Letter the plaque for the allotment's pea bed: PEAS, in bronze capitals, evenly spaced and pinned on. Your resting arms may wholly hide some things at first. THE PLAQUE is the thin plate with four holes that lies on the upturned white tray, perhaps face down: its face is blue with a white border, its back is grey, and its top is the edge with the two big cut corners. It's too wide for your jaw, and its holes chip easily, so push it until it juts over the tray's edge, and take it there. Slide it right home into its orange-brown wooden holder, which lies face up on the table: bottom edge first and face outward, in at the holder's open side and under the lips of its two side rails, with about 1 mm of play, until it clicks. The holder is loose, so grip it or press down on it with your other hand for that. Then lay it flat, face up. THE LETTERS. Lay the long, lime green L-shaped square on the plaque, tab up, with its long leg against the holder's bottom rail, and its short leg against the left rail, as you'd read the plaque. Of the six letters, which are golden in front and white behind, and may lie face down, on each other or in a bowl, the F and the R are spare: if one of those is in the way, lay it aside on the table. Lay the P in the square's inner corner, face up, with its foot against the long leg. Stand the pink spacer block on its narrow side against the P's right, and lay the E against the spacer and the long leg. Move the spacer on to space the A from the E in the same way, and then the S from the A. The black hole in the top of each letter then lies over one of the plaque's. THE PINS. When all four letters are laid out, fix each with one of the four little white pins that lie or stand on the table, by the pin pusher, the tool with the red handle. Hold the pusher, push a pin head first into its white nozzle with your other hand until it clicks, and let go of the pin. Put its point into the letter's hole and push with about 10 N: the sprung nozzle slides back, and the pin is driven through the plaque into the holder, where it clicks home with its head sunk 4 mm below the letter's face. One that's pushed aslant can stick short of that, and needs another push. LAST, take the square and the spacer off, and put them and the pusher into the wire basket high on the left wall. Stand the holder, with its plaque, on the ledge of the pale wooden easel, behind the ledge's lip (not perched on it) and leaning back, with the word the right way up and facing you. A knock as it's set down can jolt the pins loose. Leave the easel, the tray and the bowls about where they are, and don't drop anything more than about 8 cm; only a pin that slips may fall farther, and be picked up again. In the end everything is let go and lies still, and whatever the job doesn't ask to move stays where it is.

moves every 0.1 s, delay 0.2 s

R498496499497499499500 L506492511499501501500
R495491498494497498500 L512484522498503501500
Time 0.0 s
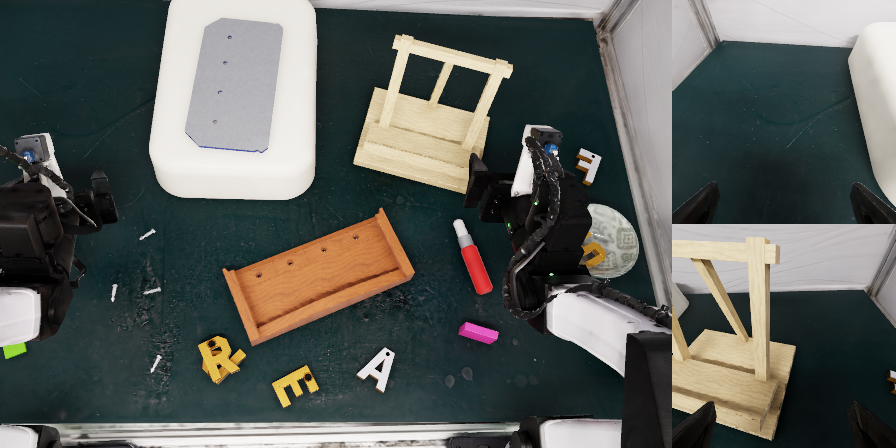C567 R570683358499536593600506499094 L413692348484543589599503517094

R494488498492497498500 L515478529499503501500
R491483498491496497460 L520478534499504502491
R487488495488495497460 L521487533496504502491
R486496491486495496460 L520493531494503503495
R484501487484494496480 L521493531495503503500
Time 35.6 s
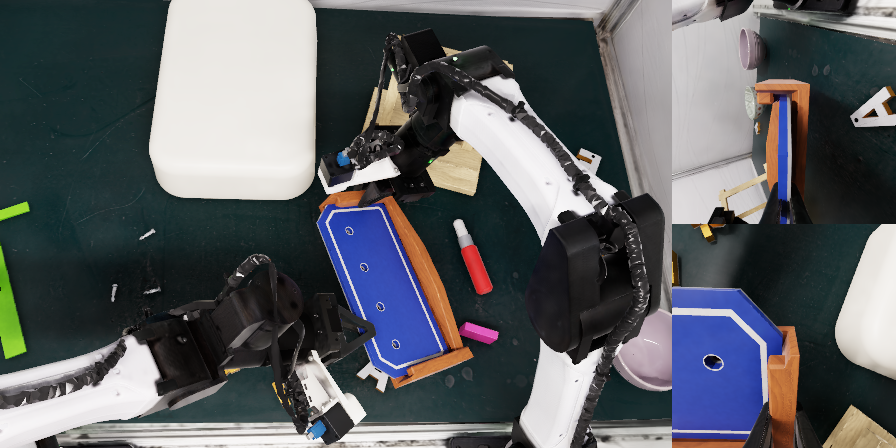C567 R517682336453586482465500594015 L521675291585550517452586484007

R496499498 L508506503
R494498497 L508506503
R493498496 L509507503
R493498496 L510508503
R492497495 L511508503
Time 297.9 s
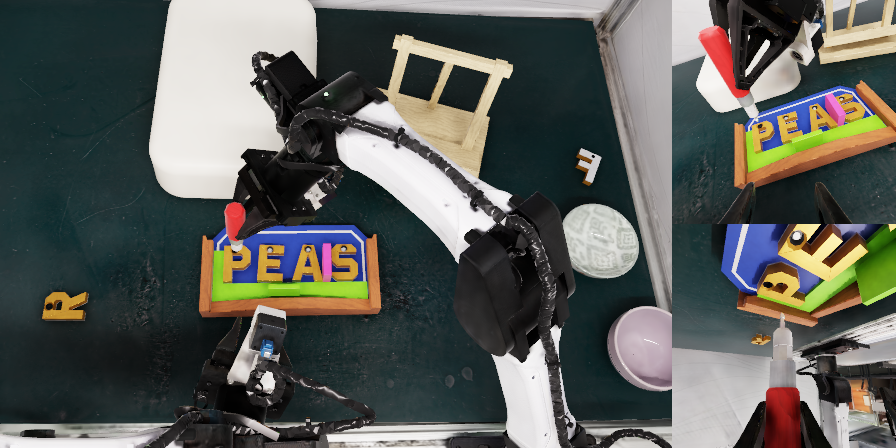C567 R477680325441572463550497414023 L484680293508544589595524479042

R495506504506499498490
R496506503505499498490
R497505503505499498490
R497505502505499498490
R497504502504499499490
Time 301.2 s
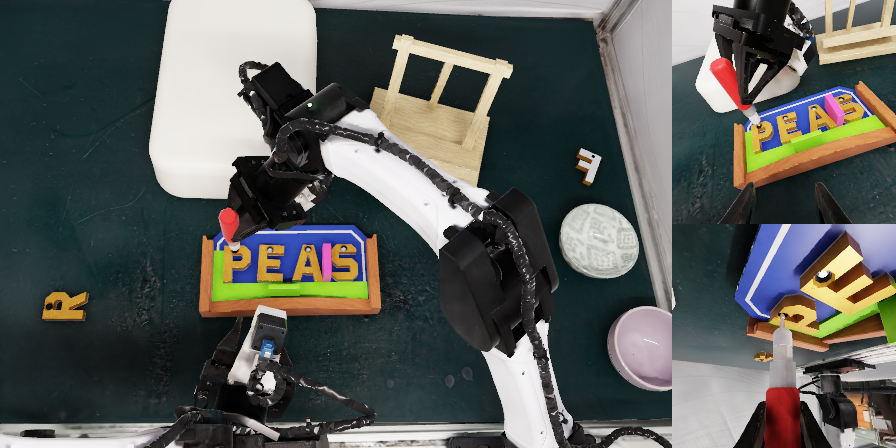C567 R475688327445576466552500415023 L484680293509544589595523479042

R499504501499500500490
R499505501
R499507501498500499490
R499508501
R499505502
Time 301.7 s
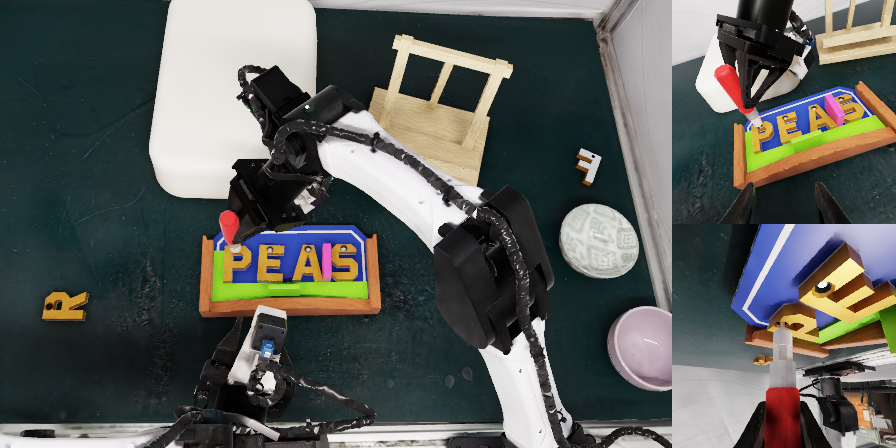C567 R475690327446577466552499415023 L484680293509544589595523479042

R500503501
hold
hold
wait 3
R501503501
R502505501
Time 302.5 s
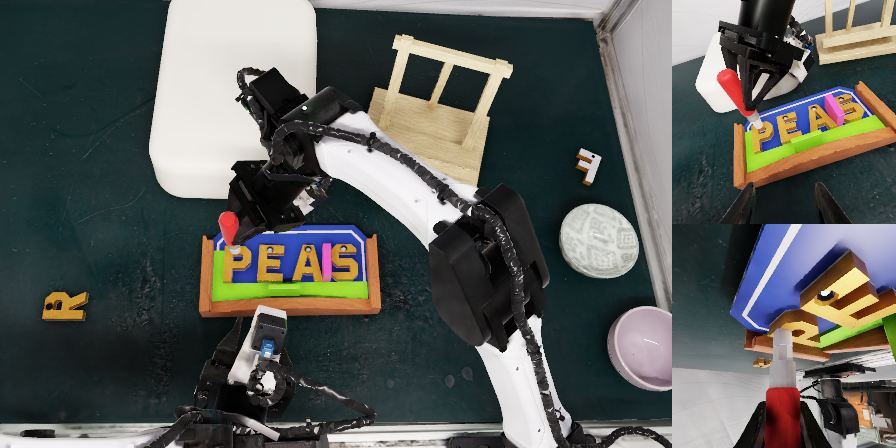C567 R475691327446576465552498415023 L484680293509544589595523479042

R502508501
R502511501
R503514501
R503515501
R504515500
R503515500
R503515500
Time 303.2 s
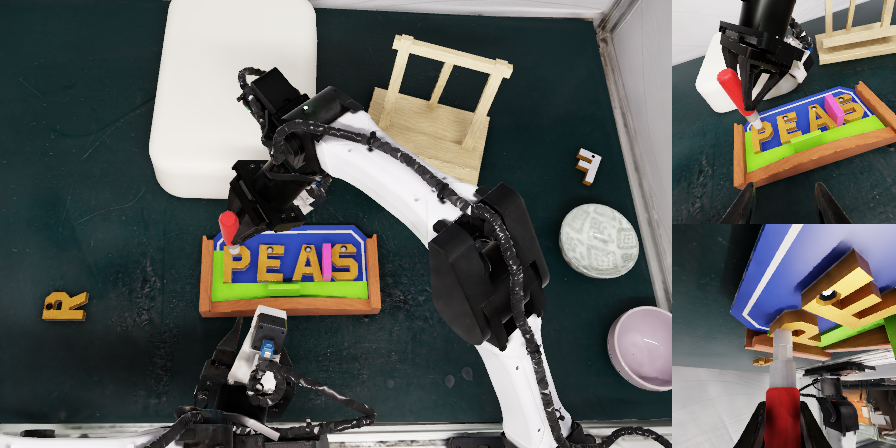C567 R475691328445575464552498415023 L484680293509544589595523479042

R503515500
R504515500
R503514500500501497490
R503510501
R503506501
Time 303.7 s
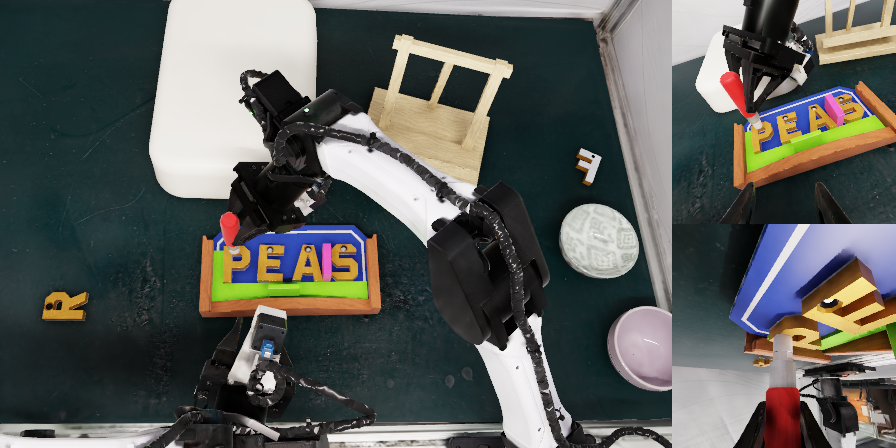C567 R475693328444575464552498415023 L484680293509544589595523479042

R503504501
R503503500
R502503500
R502503500
R503503501
R503503501
R503503501
R502503500
R502503500
R502503500
R502503500
R500500499 L496492503503505500500
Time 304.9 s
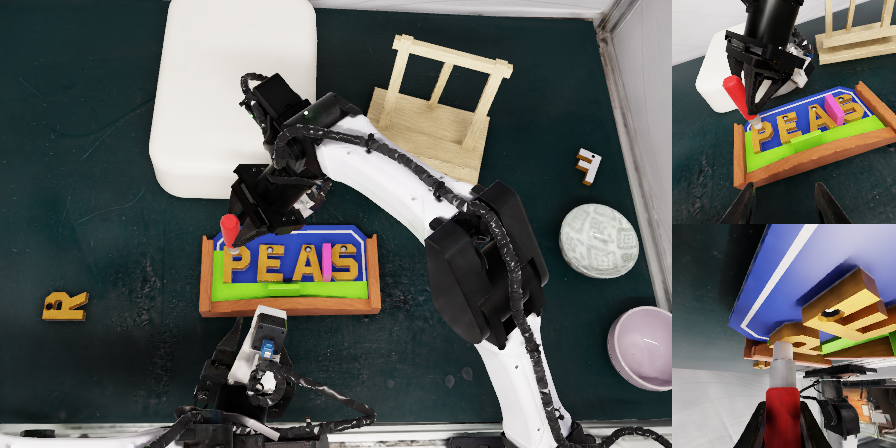C567 R475694328444575464552498415023 L484680293509544589595523479042

R499497499500500497490 L493484505505510500500
R499497499 L488480508507514500500
R499497499 L488478510508516499500
R500490499500500499490 L488482512508517500500
R501482498501500500490 L490485511508519501500
R501473498502500502490 L490485512509522501500
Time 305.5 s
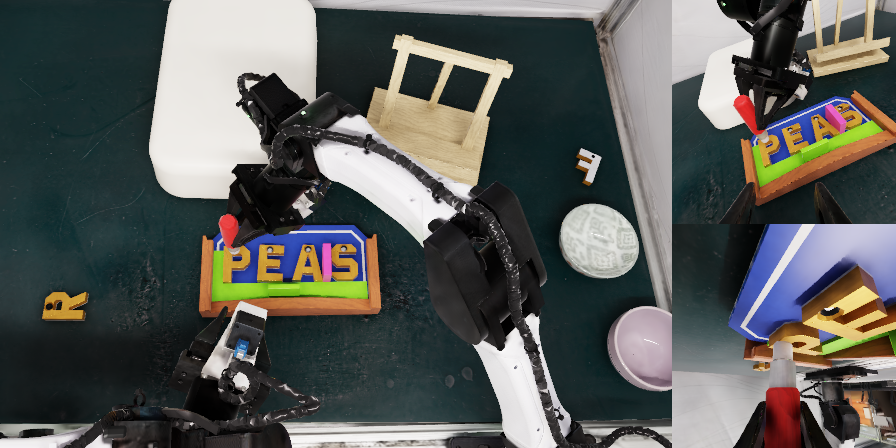C567 R474694328446576465552497414023 L479674295520538590592525469043

R502464497503500503490 L490484512510525501500
R502452496503500503490 L492485511510526501500
R502440496503499504490 L496486508511528501500
R500434495506495509490 L500489505511528502500
R499432493509490515490 L502493502510528503500
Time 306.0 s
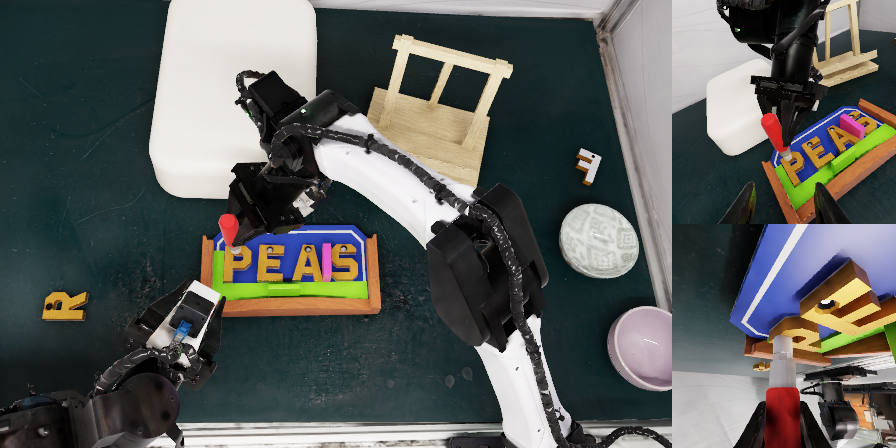C567 R475692328447578466551498414023 L468669302537529588585528455043

R494431487511485521490 L504494499509528503500
R490428487513482526490 L506493497509528502500
R487427486515480529490 L507495495509528501500
R485430484514479531490 L507497494509528501500
R484435483514478532490 L507494494509528500500
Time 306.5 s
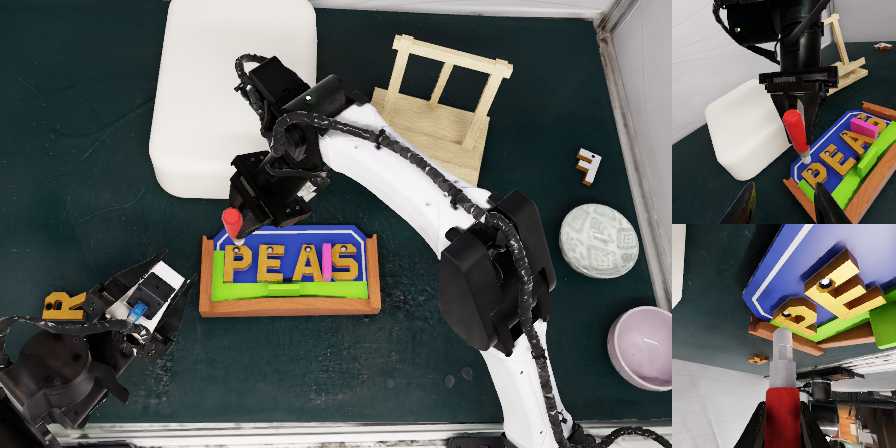C567 R476685328448579468560507420023 L461667308551524583575535444043

R484439482514478532490 L507490494511528499500
R484441482514478532490 L507489495512530499500
R484441482515478533490 L505487496513530498500
R484440482516478534490 L503484497516532498500
R484440483515478534490 L503479496519533498500
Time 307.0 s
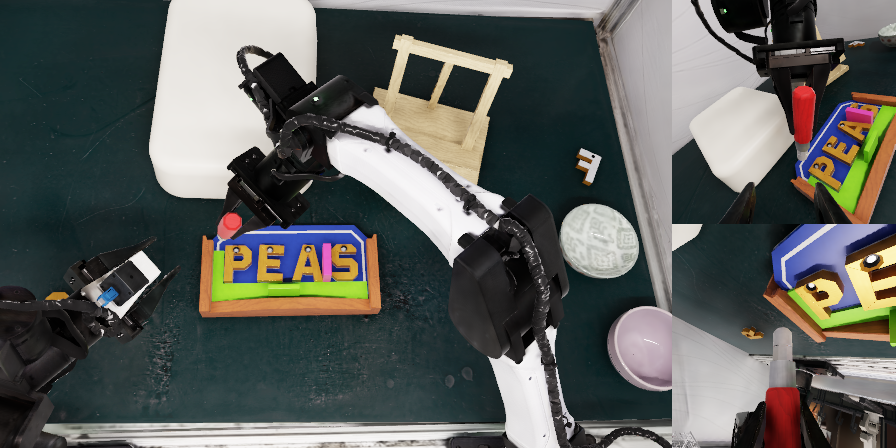C567 R474680325441573467572529436023 L456669313565524572563538432043

R486441485512482530490 L507473494520529498500
R486442486512483529490 L508470493522528498500
R488444485511484528490 L507472493521526499500
R488445484510484527490 L502478496518523499500
R489444485508486525490 L501484496515519499500
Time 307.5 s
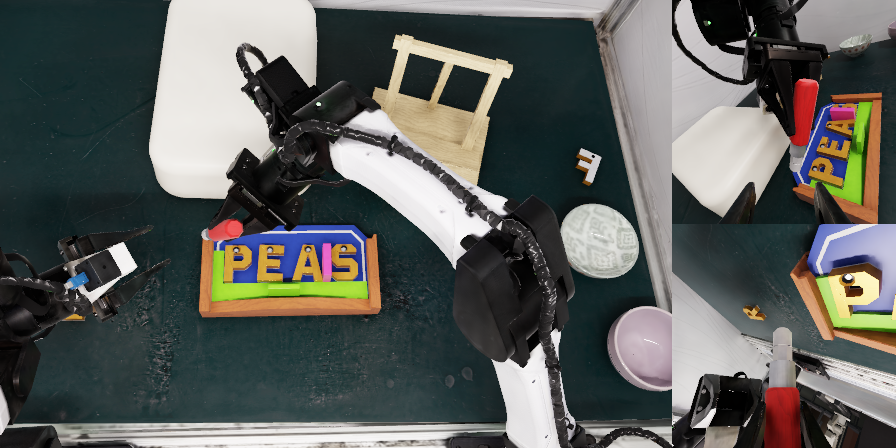C567 R471677323435567464575547454023 L454669316581518555545541421043

R489443486508486526490 L505487493514519499500
R489444486509486526490 L508487494514519499500
R490445486509485527490 L508489496513519499500
R490446487508486526490 L508491496511518499500
R491448487506488523490 L506493492508514498500
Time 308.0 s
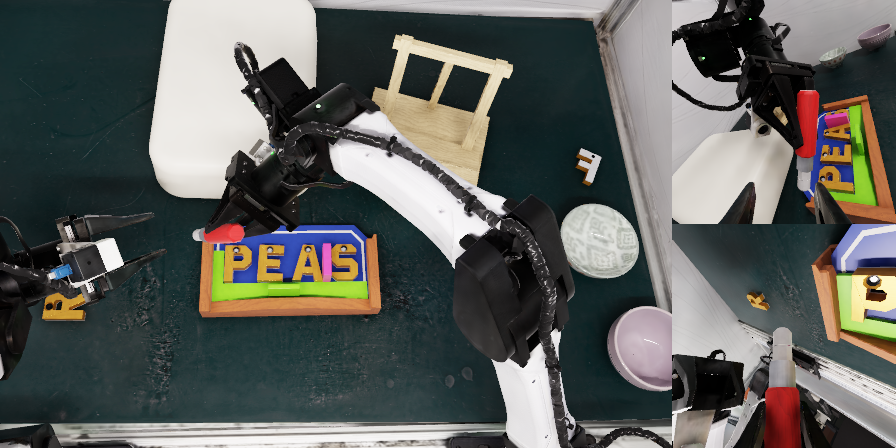C567 R470676322433563461574558466023 L454667319590513541530550419043

R492449489504491521490 L504494489505510498500
R492450489502493519490 L504495488503508497500
R492451490501494518490 L503495489502507497500
R493451490501494518490 L503494491502506497500
R493453491501494516490 L502494491502505497500
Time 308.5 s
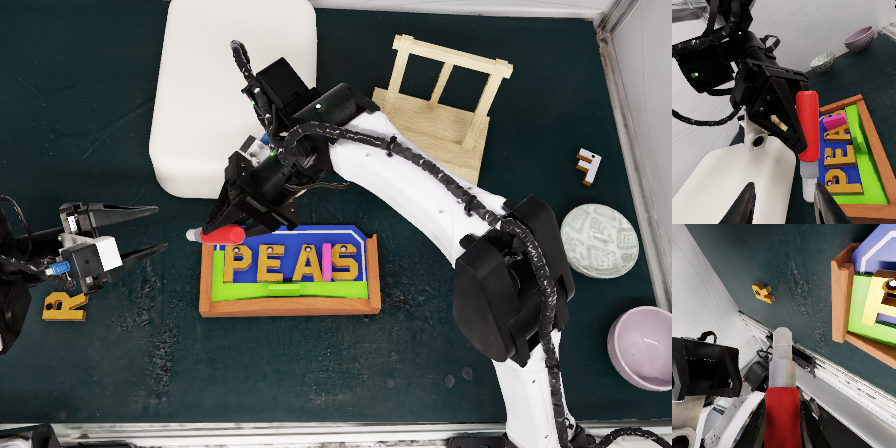C567 R470675321432561460572564474023 L455666320593512534523556420043

R494457492501495515490 L502495493502504498500
R495468493500497511490 L501496494501503499500
R498484493497498506490 L501498496
R498497496496499503490 L500499498
R499505498496499500490
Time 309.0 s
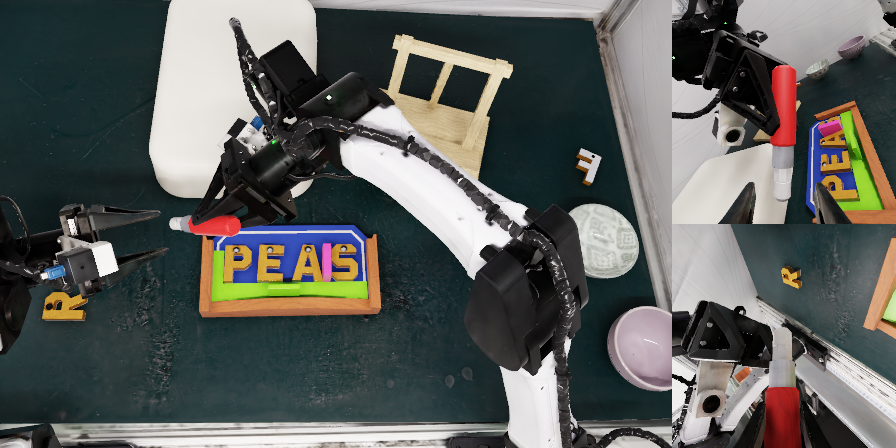C567 R468662320426553459564574479023 L456665318595509530520556420043

R499507499497500499490
R499509500
R500509501
R500509501
R500509501
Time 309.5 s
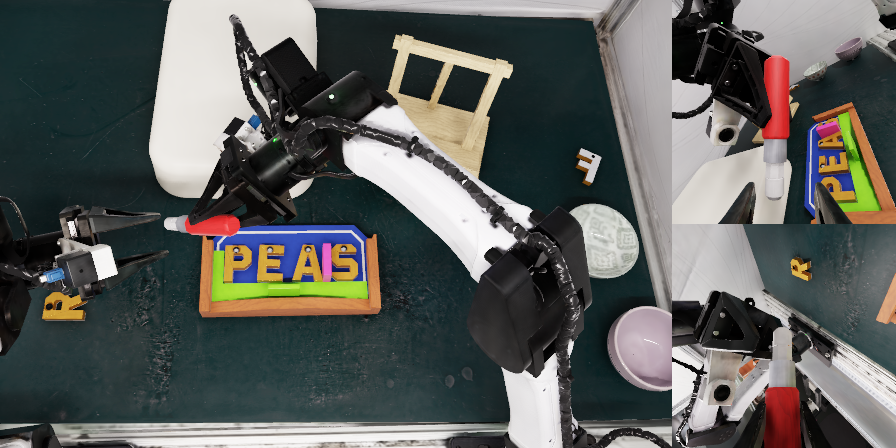C567 R468660319424550457562576479023 L456665317595509529519556420043

R500509501
R500508501
R500506500
R500503500
hold
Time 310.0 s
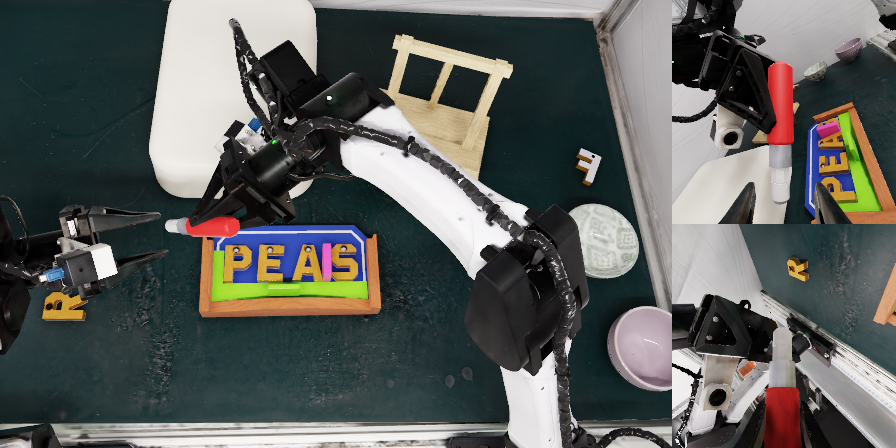C567 R468662319425550457562575478023 L456665317595509529519556420043

hold
hold
L505501503
L510501505
L514502506
L515505507
